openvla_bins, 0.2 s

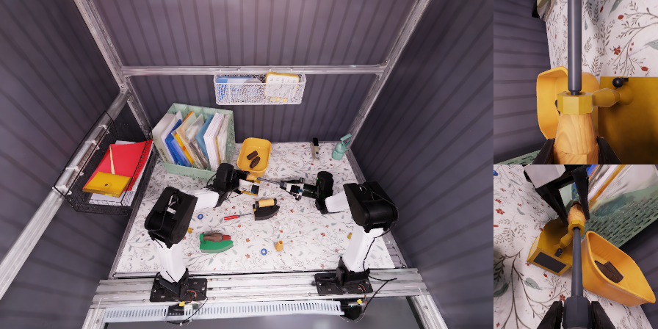R 169 93 931, -89 -20 40, 21 -98 -1, 21. L 1 58 959, 58 -23 78, -14 92 37, 32. Camera 883, 0 -63 -78

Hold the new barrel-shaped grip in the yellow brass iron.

125 127 127 78 116 137 28 128 128 128 128 128 128 62
